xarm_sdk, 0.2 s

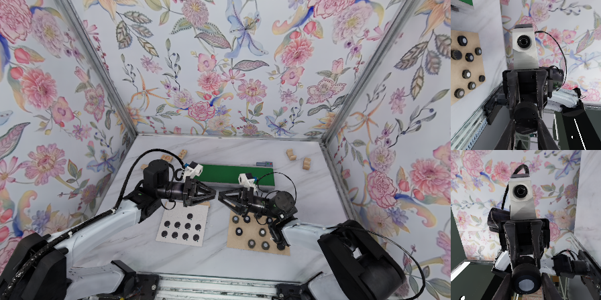R 241 -9 239, 13 98 14, -4 14 -99, 30. L 245 31 245, 3 -99 -16, 0 -16 99, 24. Camera -44 -36 809, 65 4 -76, 6 -100 -1
right.set_servo_cartesian([241.3, -9.0, 238.8, -82.1, 3.5, -7.1])
right.set_gripper_position(267)
left.set_servo_cartesian([244.9, 30.7, 245.0, 99.3, -0.5, 1.9])
left.set_gripper_position(213)

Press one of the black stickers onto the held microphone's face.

right.set_gripper_position(202)
left.set_servo_cartesian([244.9, 28.7, 244.0, 99.3, -0.4, 1.8])
left.set_gripper_position(182)
